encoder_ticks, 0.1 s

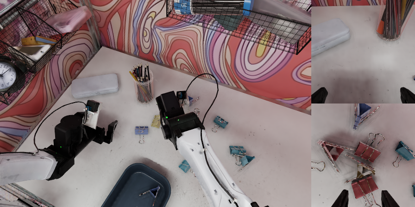R joints 43 138 120 -52 26 17, 452 10 86, 54 -12 -84, 26 -92 30, 43. L joints -1 89 19 41 -2 1, 366 304 67, 87 2 -49, 1 -100 -2, 93. Camera 135 -10 722, 48 21 -85, 40 -92 0
2537,3615,3419,1455,2343,2240,43,2040,3060,2263,2512,2023,2063,93

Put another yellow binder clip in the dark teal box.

2540,3609,3344,1556,2388,2193,47,2040,3060,2263,2512,2023,2063,93
